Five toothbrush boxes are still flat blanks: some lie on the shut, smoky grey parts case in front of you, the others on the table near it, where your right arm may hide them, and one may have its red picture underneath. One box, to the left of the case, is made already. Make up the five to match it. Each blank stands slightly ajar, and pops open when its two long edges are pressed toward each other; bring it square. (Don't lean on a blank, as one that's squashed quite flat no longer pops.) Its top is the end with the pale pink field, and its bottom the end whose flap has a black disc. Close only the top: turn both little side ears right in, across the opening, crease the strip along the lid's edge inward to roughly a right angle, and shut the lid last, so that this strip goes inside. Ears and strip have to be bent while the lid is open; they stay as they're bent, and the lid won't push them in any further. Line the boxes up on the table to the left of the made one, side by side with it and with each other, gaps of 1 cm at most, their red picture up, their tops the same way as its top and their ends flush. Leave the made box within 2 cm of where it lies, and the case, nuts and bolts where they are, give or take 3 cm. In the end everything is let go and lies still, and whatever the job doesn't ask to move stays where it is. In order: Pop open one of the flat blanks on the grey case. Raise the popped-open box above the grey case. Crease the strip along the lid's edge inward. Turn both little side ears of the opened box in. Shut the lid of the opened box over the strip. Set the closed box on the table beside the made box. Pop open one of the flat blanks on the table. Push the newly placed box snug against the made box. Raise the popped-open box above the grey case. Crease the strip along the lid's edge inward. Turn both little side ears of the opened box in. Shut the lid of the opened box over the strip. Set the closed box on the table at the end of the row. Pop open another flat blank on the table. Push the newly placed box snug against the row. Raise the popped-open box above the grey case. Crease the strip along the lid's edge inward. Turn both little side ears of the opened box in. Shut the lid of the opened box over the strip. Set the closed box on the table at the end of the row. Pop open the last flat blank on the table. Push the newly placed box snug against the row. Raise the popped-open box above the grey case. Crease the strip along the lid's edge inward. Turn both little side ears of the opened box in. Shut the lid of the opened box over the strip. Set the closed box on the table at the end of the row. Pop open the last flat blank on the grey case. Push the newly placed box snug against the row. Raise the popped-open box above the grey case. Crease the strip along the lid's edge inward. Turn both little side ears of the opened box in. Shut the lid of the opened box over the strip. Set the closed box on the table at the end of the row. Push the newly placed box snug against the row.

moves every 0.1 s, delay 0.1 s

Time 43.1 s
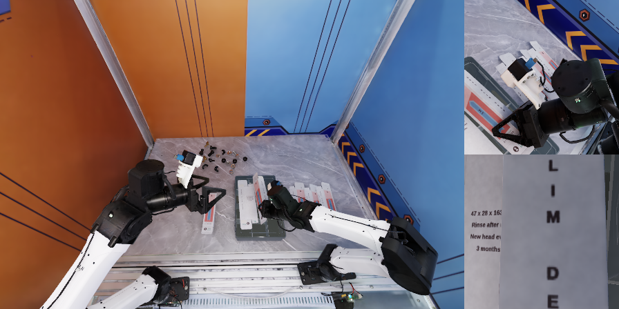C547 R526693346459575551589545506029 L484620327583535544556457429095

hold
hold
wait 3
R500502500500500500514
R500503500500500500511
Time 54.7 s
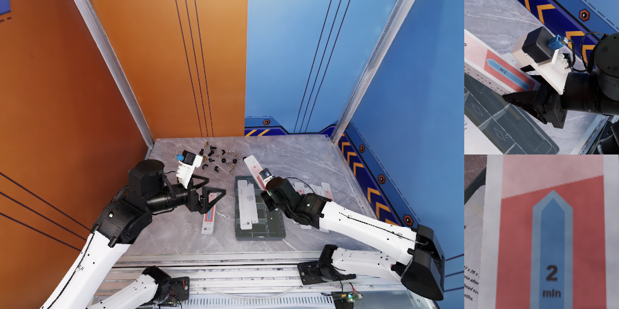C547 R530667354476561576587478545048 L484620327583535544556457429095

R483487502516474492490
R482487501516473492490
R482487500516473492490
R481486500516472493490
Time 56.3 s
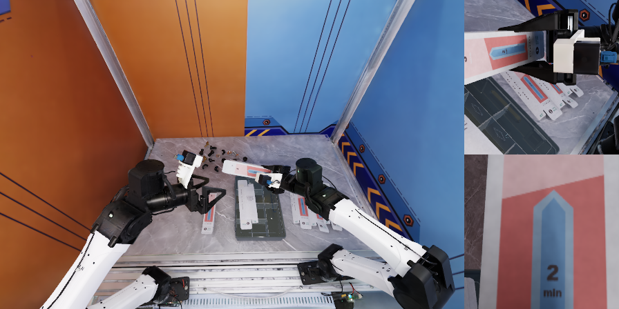C547 R522646360428531562522426563047 L484620327583535544556457429095

R481483491515474497490
R485490489510480498490
R488495489507485499490
R490498491504489500490
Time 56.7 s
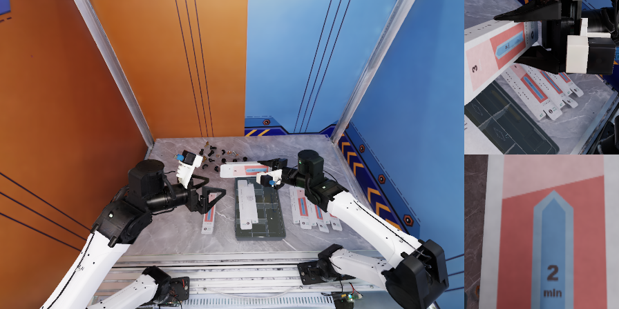C547 R519641360419527552509418556047 L484620327583535544556457429095

R492500493502492500490
R493501494501493501490
R493501495500494501490
R494500496500495501490
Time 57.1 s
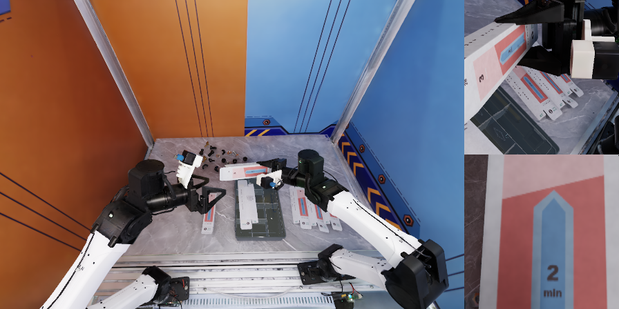C547 R518641359417526549506416555047 L484620327583535544556457429095

R496500497500496501490
R498499498
hold
hold
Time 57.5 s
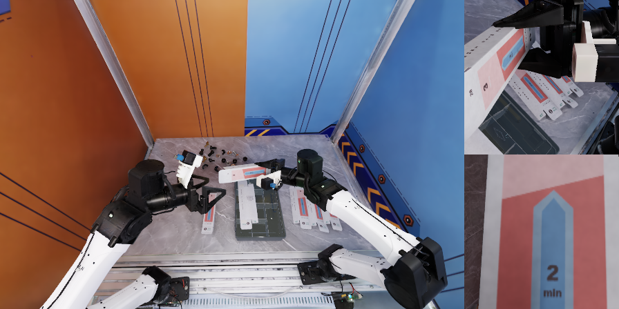C547 R517641358415526545504416555048 L484620327583535544556457429095

hold
hold
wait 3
L495507510499502497460
L491513520499505494460
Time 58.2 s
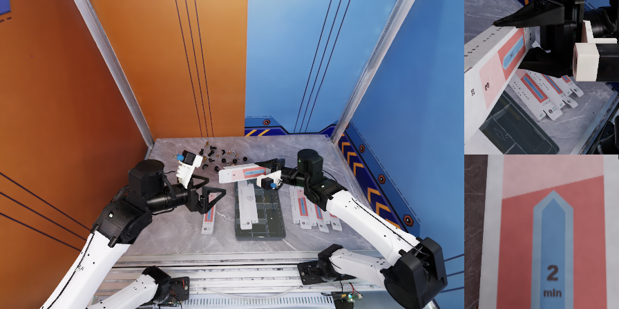C547 R517640358414525545504416555048 L484620327583534544556456429087

L488520529498507492469
L492520528499510492491
L499510515502511493495
L503504510504511492500
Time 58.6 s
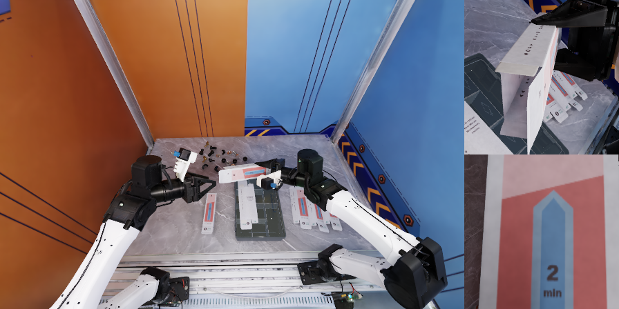C547 R517640358414525545504416555048 L480628337585533541553449432048

L504501509505511492500
L502503512504508494500
L507504509502506496500
L511500503503504497500
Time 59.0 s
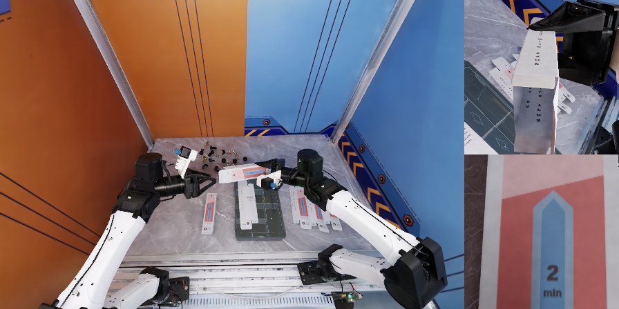C547 R517640358414525545504416555048 L480630341590527535544446428048

L513498500503503498500
L510500501
L508502503
L507504505
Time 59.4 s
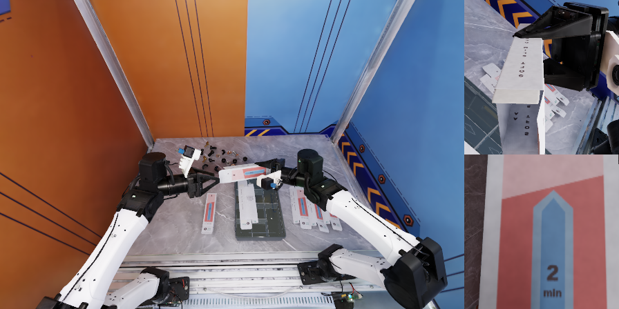C547 R517640358414525545504416555048 L483628341591524533541448425048

L508505504
L509505504
L507505504
L504505504
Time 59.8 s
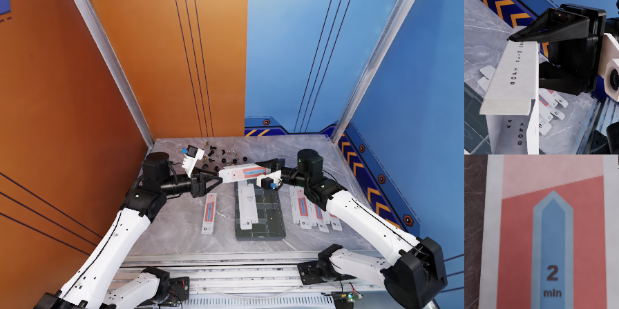C547 R517640358415525545504416555048 L486628341592524533540448424048

L501505505
L500505504
L500505504
L500504503
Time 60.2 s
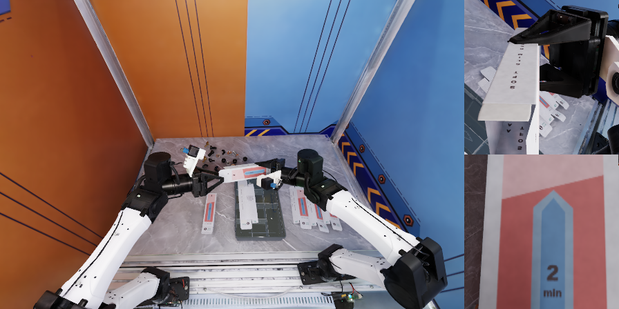C547 R517640358415525545504416555048 L487629341591524533541448425048

L501502501
hold
hold
hold
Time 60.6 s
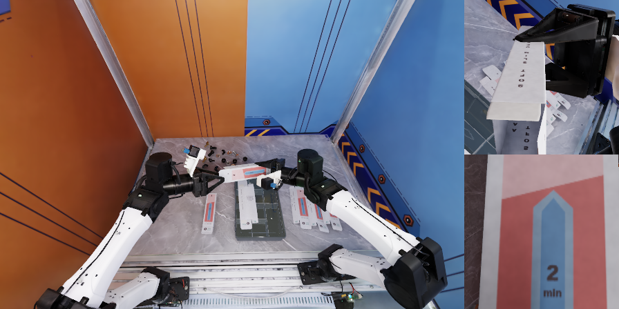C547 R517640358415525545504416555048 L487630342591524534542447426048

hold
L499500499500500500460
L499499499500500500460
L499499499500500500471
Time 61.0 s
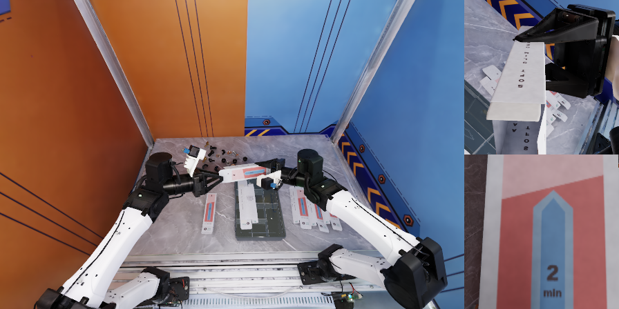C547 R517640358415525545504416555048 L487630342591524534542447426018

L499499499500500500493
hold
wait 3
R496503503500496502490 L502498496500505497499
R493505506501492505490 L504496494500510494499
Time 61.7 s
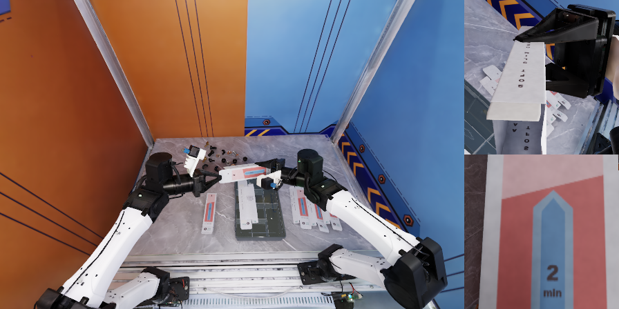C547 R517640358415525545504417555048 L487630342591524534542447426002

R488507510501487509490 L509495492500517489499
R487506510501485511490 L511495492501520487499
R490504505501488509490 L510496493501518489499
R490500502502489509490 L511494492502517490499
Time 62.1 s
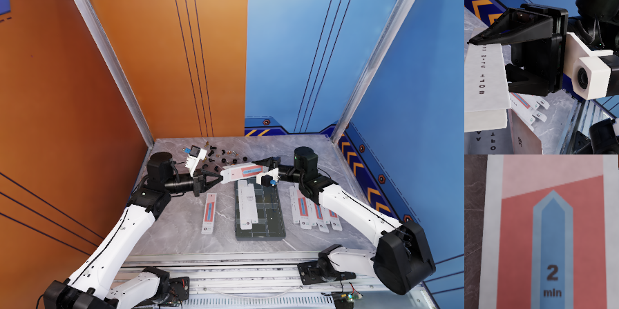C547 R514644362409521536504417556048 L489630341596517524529443423001

R491496500503489509490 L510491491503517490499
R490499501502489509490 L510494493502515491499
R492501500501491508490 L508497496501513492499
R493500499501491507490 L508497496501512493499
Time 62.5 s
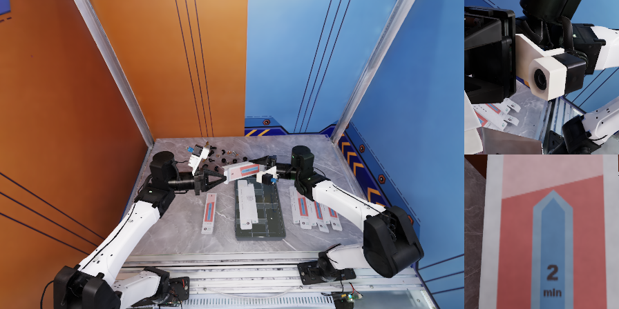C547 R511644364405513527504417555048 L492629340599508511514442420001

R494499499501492507490 L508497497501512493499
R493500500501491507490 L509497498501512493499
R494499499501493506490 L506498499501509494499
R495498498501495504490 L504498498501506496499
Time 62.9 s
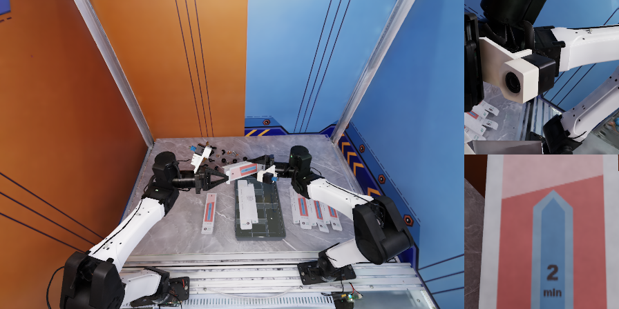C547 R509645365402507520505417556048 L493629340600502502502441419001

R497496497501497503490 L503497497502504498499
R498497497 L502498498
R498499497 L502500499
R499501498 L502501500
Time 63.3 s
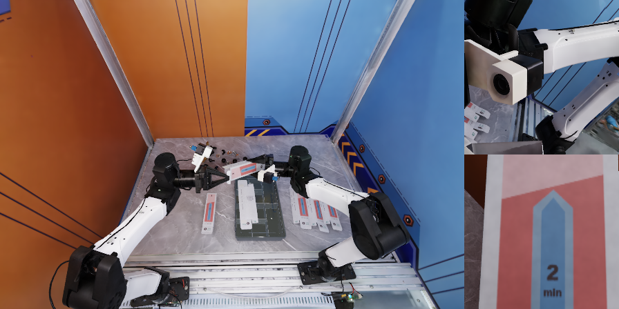C547 R509644365402505518506416554048 L494628339600499498498442419001

R499502499 L502501501
R499503499 L502502501
R500502499 L501502501
R500501498
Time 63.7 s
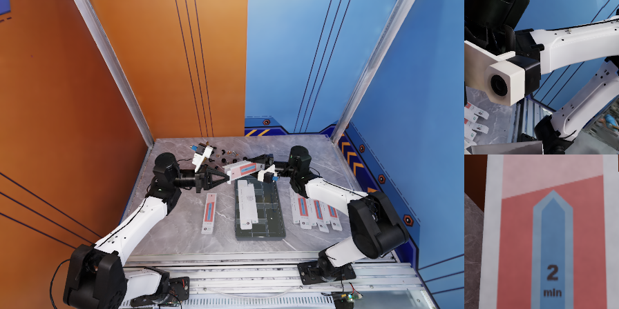C547 R509644365402504517506416554048 L494628339600499497497442418001

hold
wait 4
R500500499500501499490 L485500501500499500540
R501499499 L470500501500499500540
L470500500500499500540
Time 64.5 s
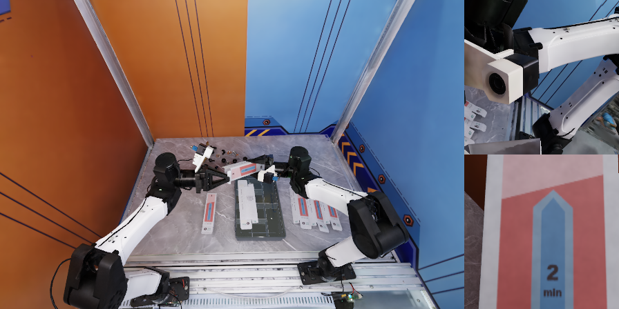C547 R509645365402504517506417556048 L493628339600499496496442419026

R507496495502506495490 L469500500500495503540
R512494493502511492490 L473499495501493505534
R517493490502516488490 L475499497502489508515
R518497490501519485490 L479499500502487509500
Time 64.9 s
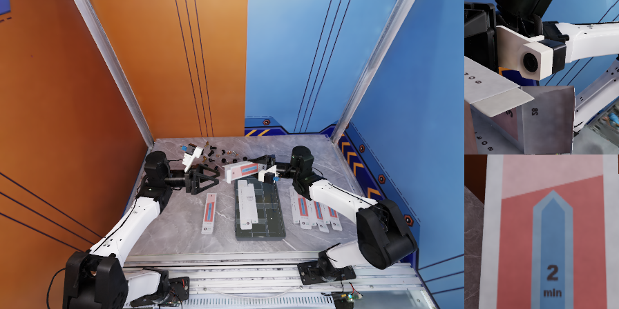C547 R511641363403507523507417556048 L484629341600502502503441420078

R518505491499521483490 L484505503500486510500
R519509493497522482490 L485510506499484511500
R515510500498517485490 L487509505477484505500
R511509505499511489490 L490503503457485498500
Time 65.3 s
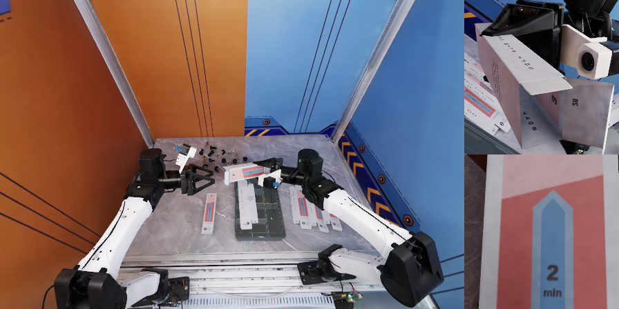C547 R515639357410519540507417555048 L481630342599511513517441421078

R506506509501507493490 L493499501439485491500
R503503507502503495490 L494496501430485487500
R501497506504501497490 L494493501426485484500
R500495505505500498490 L494492500424485483500
